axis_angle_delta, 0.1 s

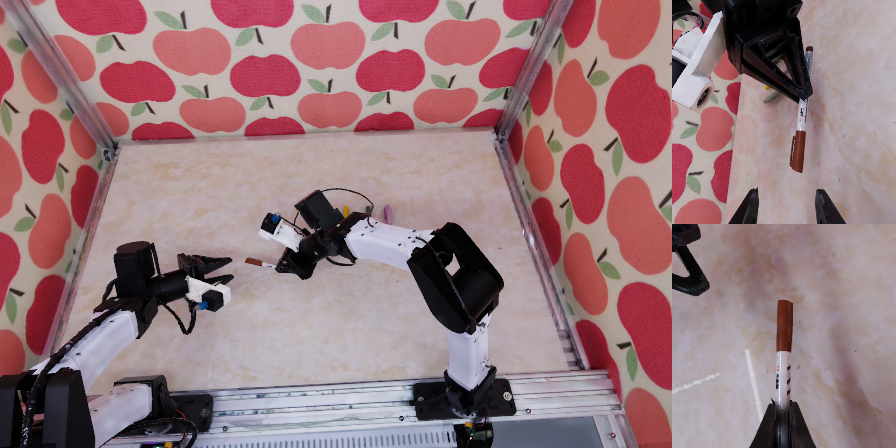R 285 63 80, 1 71 -71, 90 -31 -30, 9. L 264 174 118, 47 -80 -39, -60 4 -80, 36. Camera -137 -44 913, 53 -2 -84, -5 -100 -1

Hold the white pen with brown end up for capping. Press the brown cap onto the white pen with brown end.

right position: 3.8 -1.8 0.5; rotation: -0.08 -0.25 -0.96 24.2; gripper: 0.0
left position: 1.7 4.4 -1.6; rotation: 0.24 0.28 0.93 11.4; gripper: 3.6
